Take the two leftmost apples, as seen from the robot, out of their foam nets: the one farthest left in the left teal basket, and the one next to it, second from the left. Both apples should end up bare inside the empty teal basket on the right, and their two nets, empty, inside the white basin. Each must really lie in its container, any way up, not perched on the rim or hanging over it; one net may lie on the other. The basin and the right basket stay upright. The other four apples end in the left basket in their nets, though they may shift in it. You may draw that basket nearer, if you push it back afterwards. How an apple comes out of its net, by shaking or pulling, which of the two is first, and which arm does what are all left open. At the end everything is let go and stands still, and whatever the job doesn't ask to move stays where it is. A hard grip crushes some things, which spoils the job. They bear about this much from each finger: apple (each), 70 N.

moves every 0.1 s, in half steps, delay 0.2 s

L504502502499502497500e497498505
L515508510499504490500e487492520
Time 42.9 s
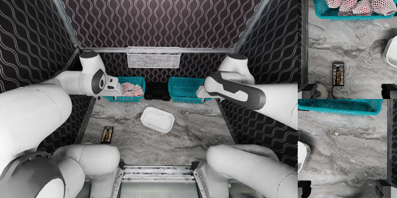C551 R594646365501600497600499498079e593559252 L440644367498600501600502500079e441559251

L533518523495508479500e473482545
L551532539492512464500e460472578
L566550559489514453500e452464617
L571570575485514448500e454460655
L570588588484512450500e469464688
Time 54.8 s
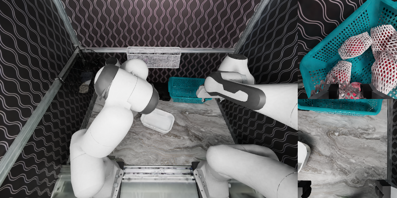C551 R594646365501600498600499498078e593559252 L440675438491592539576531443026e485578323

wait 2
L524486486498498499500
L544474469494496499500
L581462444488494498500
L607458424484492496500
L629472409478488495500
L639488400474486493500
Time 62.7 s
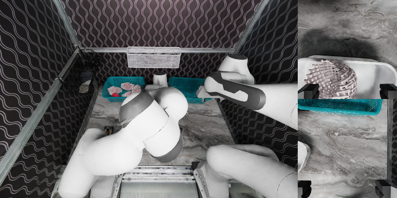C551 R594646365501600498600499498078e593559252 L520694386507598481596488473075e504583294

L338482555495456518500
L340484559497456519500
L343486563496458520500
L346486566497456523500
L345486571497456523500
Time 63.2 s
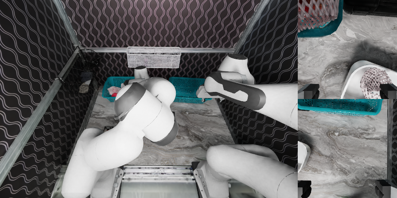C551 R594646365501600498600499498078e593559252 L489691398505598483600495500075e501583303

L349490577497456523500
L350494583496456525500
L353504591495456527500
L356514597492456527500
L375528600488458530500
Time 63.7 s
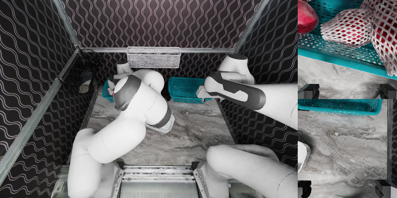C551 R594646365501600498600499498078e593559252 L459690411502599486596502528075e497587318

L392538603485462533500
L422540594483470532500
L444540586481476531500
L471530557482484524500
L488520534485492519500
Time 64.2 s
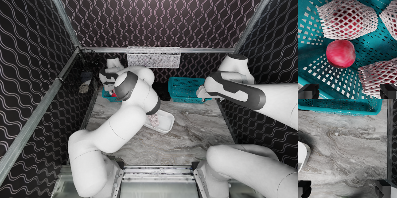C551 R594646365501600498600499498078e593559252 L436693427495599484585513551076e491599336

L499512515487496516500
L503504506489498512500
L503500504490498510500
L502500501491498509500
L499500502492498507500
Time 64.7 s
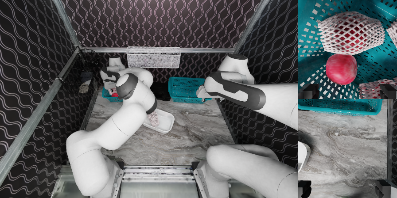C551 R594646365501600498600499498079e593559252 L433697433490597480582520554076e490606342

L496500503494498506500
L495500502
L495498502
hold
hold
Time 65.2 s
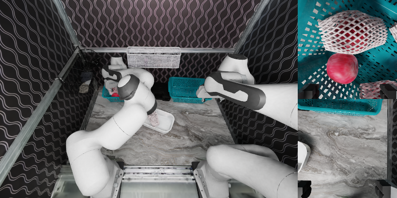C551 R594646365501600498600499498078e593559252 L433697433486596476580525554076e490609343

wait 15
L502502496
L502502496
L490524493497500505500
L479546489495502513500
L474562486495502518500
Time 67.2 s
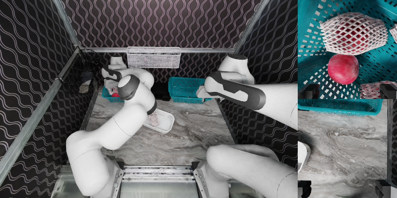C551 R594646365501600498600499498078e593559252 L433697433486596476580525554076e490609343

L467572489497502523500
L468568496499502522500
L469560499501502519500
L472552501502502513500
L476546503503502511500
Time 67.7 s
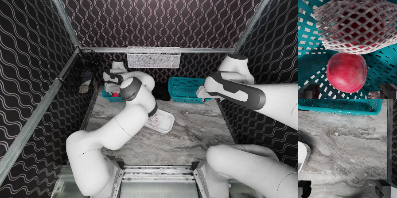C551 R594646365501600498600499498079e593559252 L431705429482594472579531553076e491613344

L477544504505502507500
L477544504505502507500
L480536507506500506500
L484528509506500506500
L486520513506500506500
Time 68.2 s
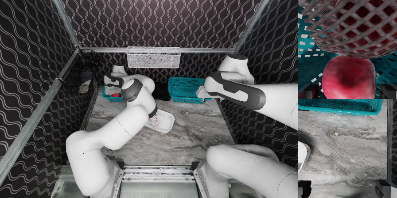C551 R594646365501600498600499498079e593559252 L429712427479593471578534552076e491617345

L486518513506500506500
L486516513506500506500
L486516513506500506500
L487516511506500506500
L491512509
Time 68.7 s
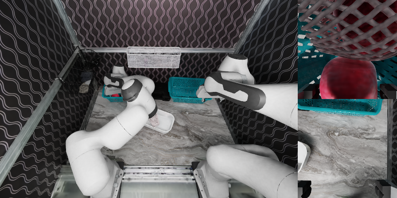C551 R594646365501600498600499498079e593559252 L428713428478593471578534552076e491618345

L497506505
L502500505
L504496505
L504494505
L504496502
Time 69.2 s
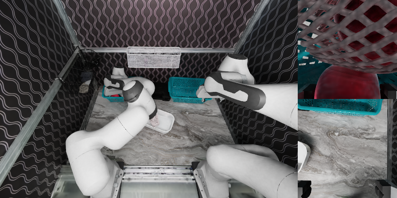C551 R594646365501600498600499498079e593559252 L426716428476593473577535553076e492620345

L502496501
L502496501
L502496501
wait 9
L502498496499500497495
L502498496499500497495
L502498496499500497491
